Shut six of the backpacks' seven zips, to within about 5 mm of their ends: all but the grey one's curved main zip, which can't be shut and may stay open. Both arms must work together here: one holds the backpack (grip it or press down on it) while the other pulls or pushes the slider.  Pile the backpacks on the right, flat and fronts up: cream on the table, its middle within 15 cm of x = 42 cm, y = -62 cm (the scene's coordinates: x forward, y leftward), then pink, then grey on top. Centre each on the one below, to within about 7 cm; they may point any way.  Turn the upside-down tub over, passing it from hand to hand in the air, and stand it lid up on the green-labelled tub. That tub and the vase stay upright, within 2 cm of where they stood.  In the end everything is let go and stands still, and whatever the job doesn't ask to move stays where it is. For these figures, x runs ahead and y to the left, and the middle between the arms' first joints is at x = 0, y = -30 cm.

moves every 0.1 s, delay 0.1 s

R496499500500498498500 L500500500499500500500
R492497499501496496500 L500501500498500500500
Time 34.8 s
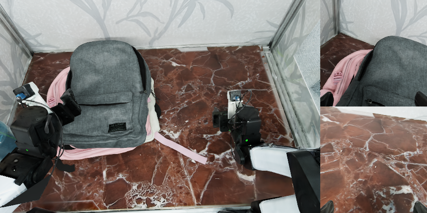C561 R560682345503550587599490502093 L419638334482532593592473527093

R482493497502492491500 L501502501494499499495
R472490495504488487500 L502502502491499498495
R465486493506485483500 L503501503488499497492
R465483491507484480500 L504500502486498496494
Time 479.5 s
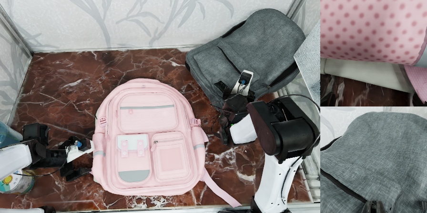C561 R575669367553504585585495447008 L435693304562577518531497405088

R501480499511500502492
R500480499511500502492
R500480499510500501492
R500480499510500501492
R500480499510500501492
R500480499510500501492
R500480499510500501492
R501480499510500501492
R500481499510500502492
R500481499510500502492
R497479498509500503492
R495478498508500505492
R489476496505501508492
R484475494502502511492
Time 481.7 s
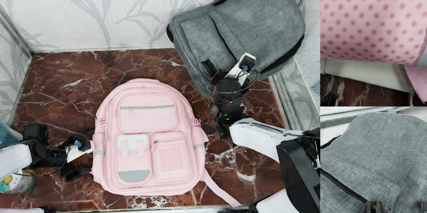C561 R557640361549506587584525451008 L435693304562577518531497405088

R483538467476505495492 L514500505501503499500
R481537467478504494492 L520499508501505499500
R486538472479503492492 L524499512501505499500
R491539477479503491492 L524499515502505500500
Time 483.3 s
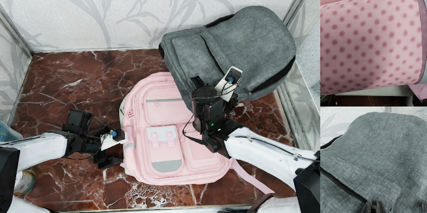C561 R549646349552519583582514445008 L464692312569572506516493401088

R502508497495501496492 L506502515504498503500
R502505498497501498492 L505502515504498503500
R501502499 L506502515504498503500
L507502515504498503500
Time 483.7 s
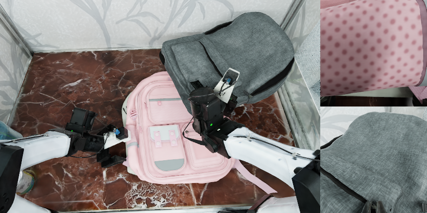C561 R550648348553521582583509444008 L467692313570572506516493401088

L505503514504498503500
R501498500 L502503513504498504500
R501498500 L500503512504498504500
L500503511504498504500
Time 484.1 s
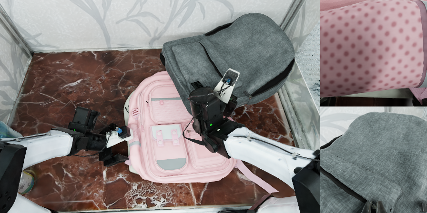C561 R550648348554521582582508444008 L468692314570571506516493401088

L500503511504499504500
L499503511504499504500
L499503510504499504500
L497503509503498503500
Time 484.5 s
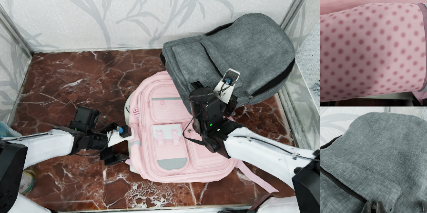C561 R550648348554521582582508444008 L469692315570572506515494401088

L497502507503498503500
L497502507503498503500
L497502507503498503500
L496502507503498502500
L496502507503498502500
L496502507503498502500
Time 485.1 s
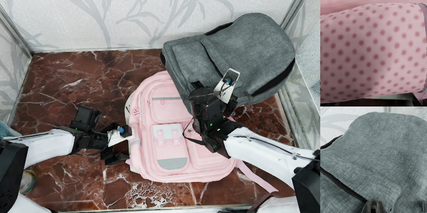C561 R550648348554521582582509444008 L469692315569572506515494401088

L496502507503498502500
L496502507503498502500
L496502507503498502500
L496502507503498502500
L500502509503498502500
L504502510503498502500
L514502515503498502500
L522502518503498502500
L529502520502498501500
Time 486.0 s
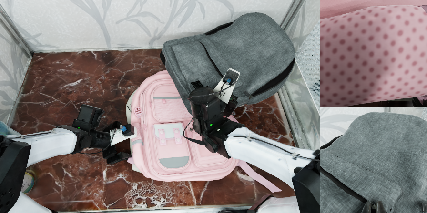C561 R550648348554521582582509444008 L473692317569572507514496401088

L531502519501497500500
L532502518499497500500
L532502516498497500500
L532503516498497500500
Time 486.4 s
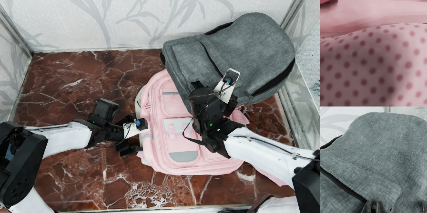C561 R550648348554521582582509444008 L484692324568572509514499401088

L532503515498497499500
L531503514498497499500
L528503512498497499500
L521504509497497500500
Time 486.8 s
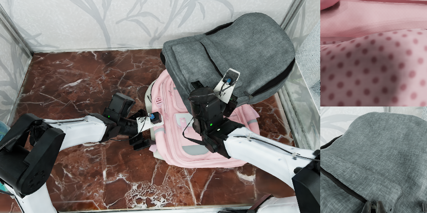C561 R550648348554521582582509444008 L495692329569571510515500401088

L517504507497497500500
L513504506497498500500
L511504505497498500500
L509504504497499500500
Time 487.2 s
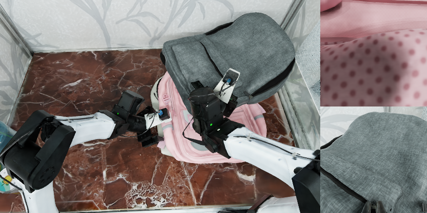C561 R550648348554521582582509444008 L500692332570571511516500401088

L508504503497499500500
L506504502497499500500
L506504501497499501500
L506505501497499501500
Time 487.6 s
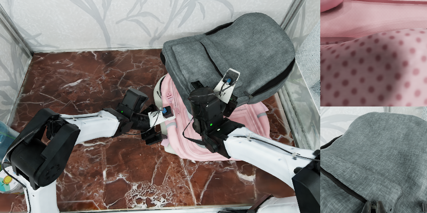C561 R550648348554521582582509444008 L503692334570571511516500401088

L506505501497499501500
L503505499497499501500
L500505498497499501500
L499505498497499501500
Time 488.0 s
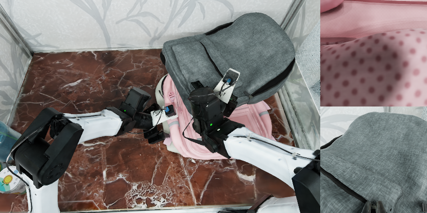C561 R550648348554521582582509444008 L505692334570571512517500401088

L499505498497499501500
L499505498497499501500
L499504498497500501500
L498505497
L498504497
L497504497
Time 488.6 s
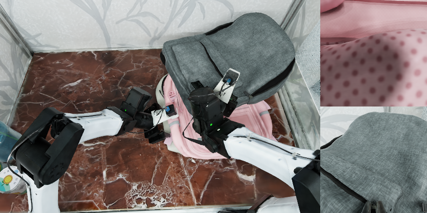C561 R550648348554521582582509444008 L505692335570571511517500401088

L497504497
L497504497
L497504497
L497504497
L494502496
L491500496
L483496495
L475492492
L463483490
L454476489
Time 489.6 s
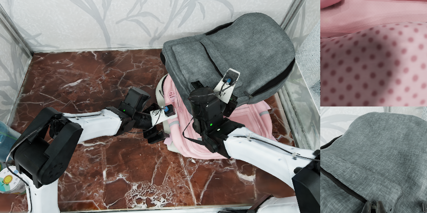C561 R550648348554521582582509444008 L501692334570571510518497402088

L465475491
L470467493503502499500
L476455497508503495500
L480451499510503494500
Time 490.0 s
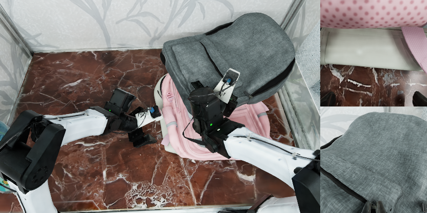C561 R550648348554521582582509444008 L489692329564576506522489403088

R499501498500499500492 L477446501511499494500
R498501495 L476447500510495495500
R498502493499498500492 L477452497509494496500
R495504483498496500492 L474452499510488498500
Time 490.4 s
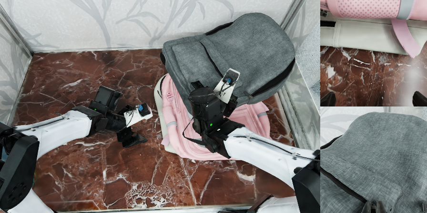C561 R550648348554521582582509444008 L480681327564576511528490404088

R492506474497495499492 L472454499510483499500
R490510466495494499492 L468456498509478499500
R491512463494494499492 L467457499510475499500
R495517465493495498492 L466463500510474498500
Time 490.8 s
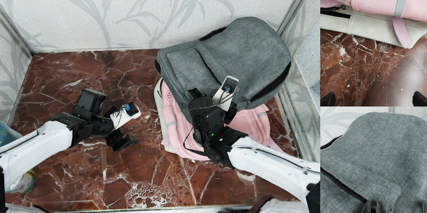C561 R546649339546523586586509451008 L471673323559577524546492411088

R498521467493497497492 L465468499510473497500
R501528476494499496492 L463471499511473496500
R503532484496501496492 L462471499512473495500
R506529490497502497492 L461470500513473495505
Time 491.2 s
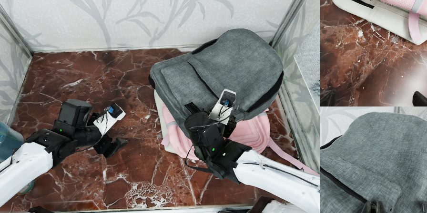C561 R544654332542527587589507455008 L460669318551576540567494426088

R506525493499503498492 L460470500513473495505
R505523494499503498492 L458471499513473496500
R505523494498502498492 L455473497512473497500
R504522494 L453476496512473498500
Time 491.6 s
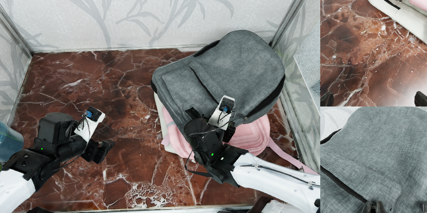C561 R545658331544525586588506453008 L448664315540573556585495447093

R503524494 L452478495512474498500
R502524494497500498492 L464482497511481499500
R502524495496500498492 L464484496510481500500
R502525494495500497492 L463485494511481500500
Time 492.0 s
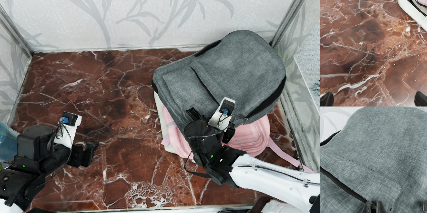C561 R546658331545523586587509452008 L436662311526571566595496468093

R503525494494499497492 L467485495511484500500
R503525494493499497492 L465486492512482501500
R503524494493499497492 L464488490512481501500
R502524494493499497492 L471490493511484501500
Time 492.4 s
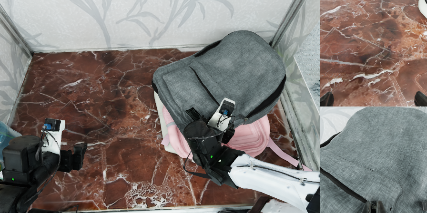C561 R546658331545523586587510452008 L425662307513568572599496486093

R502524494493499497492 L468491492511482502500
R503524494493499497492 L465491493512481502500
R503523495493498497492 L457493491512476503500
R503522495493498497492 L453493492512475503500
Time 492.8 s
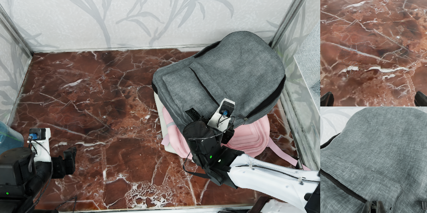C561 R546659330545523586587511451009 L415664302497565576600496507093

R502519495493498496492 L453492496512475504500
R501519496492497495492 L451491498512475504500
R501519496492497495492 L452489501512476506500
R502519496492497495492 L451485504513477507500
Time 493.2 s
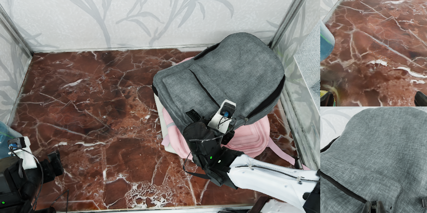C561 R546659330545522586586512451008 L401668297476566571593496536093

R501518496492497495492 L465480508513485508500
R502518496492497494492 L463480506513485508500
R501518496492497494492 L459479503513484509500
R501518496491497494492 L463479503513486509500
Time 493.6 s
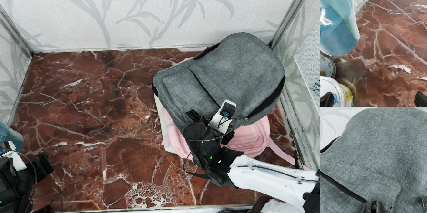C561 R546659330545522586586513451008 L390670294461565565584496555093

R501518496491497494492 L463480500512486510500
R501518496491497494492 L464479500512487511500
R501517496492497494492 L465479499511488512500
R501517496492497494492 L468479498510489512500
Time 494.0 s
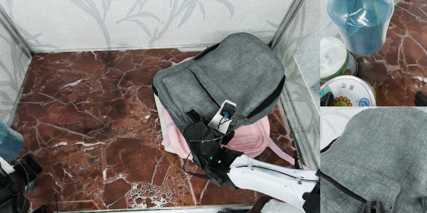C561 R546659330545522586586513451008 L380671290449565557572496569093

R502518496492497494492 L471477498510491513500
R502518496491497494492 L472477497510491513500
R502518496491497494492 L475478498509493512500
R501518496491497494492 L478478500508495512500
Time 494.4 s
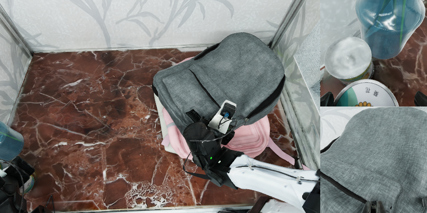C561 R546659330545522586586513451008 L375672286442563551564496577093

R501518496491497494492 L482477503508497512500
R501517496492497494492 L484477503508498512500
R501517496492497494492 L484477503507498512500
R501517496491497494492 L483478502507498512500
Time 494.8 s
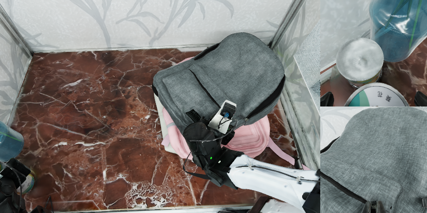C561 R546659330545522586586514451008 L372672284439563548559496580093

R502518496491497494492 L483478502507498512500
R501518496491497494492 L485478503507499513500
R501517496491497494492 L487477505507500513500
R501517496491497494492 L489477506506501513500
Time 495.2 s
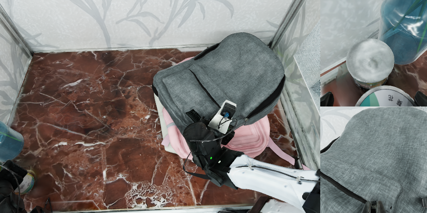C561 R546659330545522586586514451008 L370673283437563546556495583093

R501517497491497494492 L490476507506502512500
R501517496491497494492 L490476507506502512500
R501517496491497494492 L490476507506502512500
R501517496492497494492 L490476507506502512500
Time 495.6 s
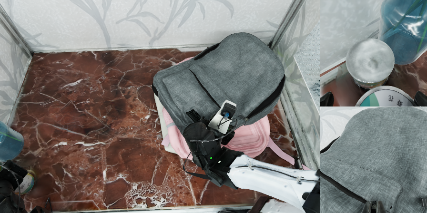C561 R546659330545522586586514451008 L370672283437562546556496583093

R502517497491498494492 L491477506506502511500
R502517497491497494492 L493483505505501509500
R501517496491497494492 L496489504503501506500
R500517496491497494492 L498495503502501503500
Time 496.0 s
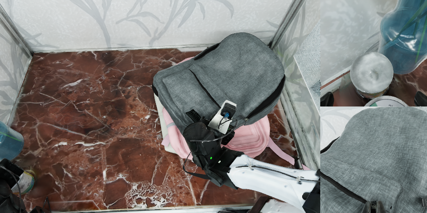C561 R546659330545522586586514451008 L368667284432554549557498582093

R501517496491497494492 L500498502
R502517497491497494492
R501517497491497494492
R501517496491497494492
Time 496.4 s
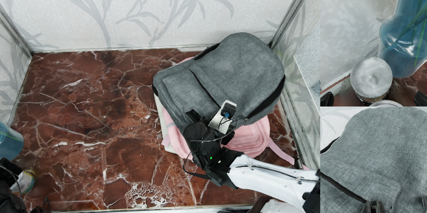C561 R546659330545522586586514451008 L367666284431552550558498582093

R500517496491497493492
R501510497491497493530 L498504501498499497500
R501503499491497493530 L496507502496499494500
R501502499492497493522 L491512506492499489500
R498500501493496494500 L486511509491499486500
R496495500494496495500 L481506514491499487500
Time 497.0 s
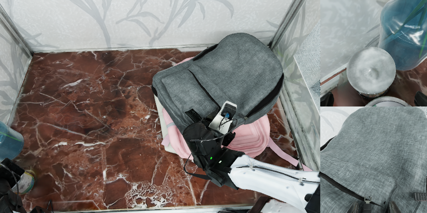C561 R546660329546524586586512451037 L366674285439566544557499582093

R496490500494496494500 L478506515493498488500
R495478496494496494500 L479508513496498493500
R494469495495497495500 L482509510498498496500
R494470495496498496500 L487505506
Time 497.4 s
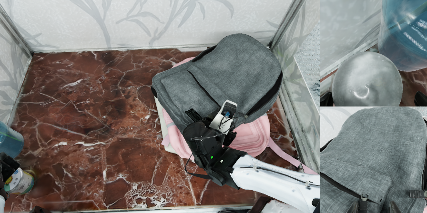C561 R546657328545526585587509451037 L361679289448577538557497582093

R494472494497498496500 L490501505
R497476493497499495500 L491498503
R498475492498499495500 L492498502
R498473494500500496500 L492499501
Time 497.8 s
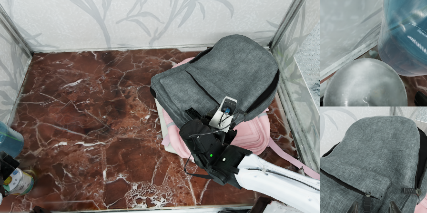C561 R544652327543529585588507453037 L360681290449577539557497582093

R499474495501501496500 L493499501
R500477496501501496500 L494499500
R500478496501501496500 L495498500
R500477496501500497500 L496498499
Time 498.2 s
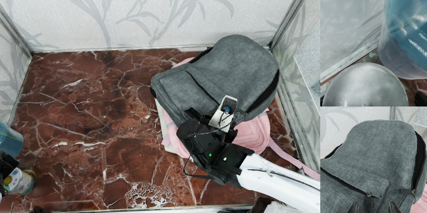C561 R544650325544529585588506453037 L359681291448576539557497582093

R499475496 L496499499
R499475496 L496499499
R500478498501500497500 L496498499500499500495
R501481498501501497500 L496497499500499501495
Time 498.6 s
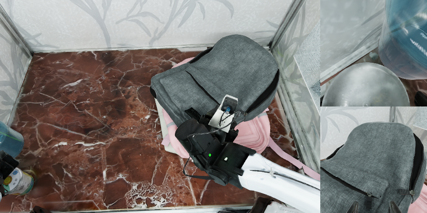C561 R543647324544529585588506453037 L359681291448577538556497583091

R501483499501501497500 L497497500500499501490
R501483500502500497500 L499498501500500501490
R500484500502500497500 L499498501500500501490
R500484500502500497500 L500499500500500500490
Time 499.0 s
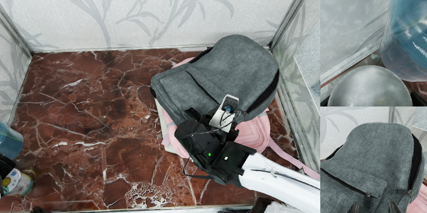C561 R544647324544529585588506452037 L358681290447576538556497583078

R500485500 L500500500500500500490
R500489500 L501500500500500500490
R500494500 L501500500500500500495
L501500500500500500495
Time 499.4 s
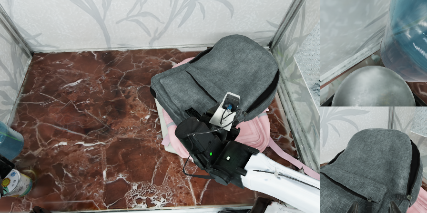C561 R544643324545526585588506452037 L358681290447576538556497583074

L500500500500500500495
L500500500500500500505
hold
hold
